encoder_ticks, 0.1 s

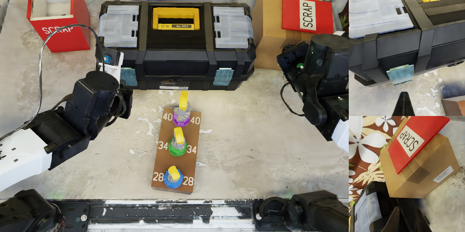R joints 9 69 41 -4 12 57, 371 -282 186, 85 -8 -52, -46 -60 -65, 18. L joints -40 71 37 -5 -20 -15, 304 123 146, 78 -22 -59, -27 -96 0, 0. Camera 4 9 721, 35 -2 -94, -1 -100 2
2149,2829,2509,2005,2186,2700,18,1591,2853,2465,1994,1823,1872,0

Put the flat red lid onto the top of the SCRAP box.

2080,2736,2278,2328,2017,2798,22,1591,2853,2465,1994,1823,1872,0
